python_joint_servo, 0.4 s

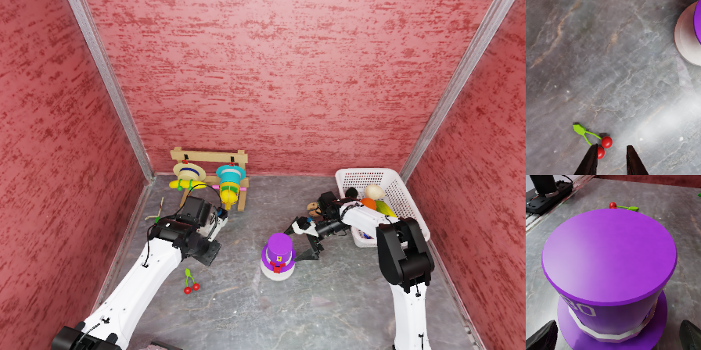R joints 18 126 91 -54 -66 -90, 341 -33 100, -28 86 -42, 95 31 1, 90. L joints -15 74 65 -58 2 15, 281 223 176, 36 -13 -92, -50 -86 -8, 19. Camera -97 72 888, 69 0 -72, 1 -100 2
right.servo_j([0.312, 2.197, 1.581, -0.948, -1.148, -1.576])
right.gripper.move(0.090)
left.servo_j([-0.259, 1.296, 1.135, -1.012, 0.036, 0.268])
left.gripper.move(0.019)

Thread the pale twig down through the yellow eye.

right.servo_j([0.198, 2.036, 1.410, -0.918, -1.162, -1.586])
right.gripper.move(0.091)
left.servo_j([-0.069, 1.454, 1.235, -1.024, 0.114, 0.656])
left.gripper.move(0.018)
